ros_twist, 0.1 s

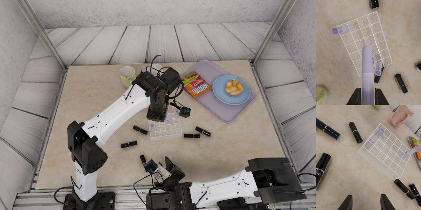R 124 2 107, 86 21 -46, 45 -74 50, 34. L 290 9 198, 15 -12 -98, -95 25 -18, 16. Camera -83 26 873, 53 -1 -85, -3 -100 -1

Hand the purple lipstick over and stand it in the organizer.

right_twist: {linear: {x: -0.030, y: 0.064, z: -0.038}, angular: {x: 0.24, y: 0.30, z: -0.13}}
right_gripper: {position: 0.035}
left_twist: {linear: {x: 0.059, y: -0.020, z: -0.023}, angular: {x: 0.39, y: -0.29, z: -0.50}}
left_gripper: {position: 0.000}
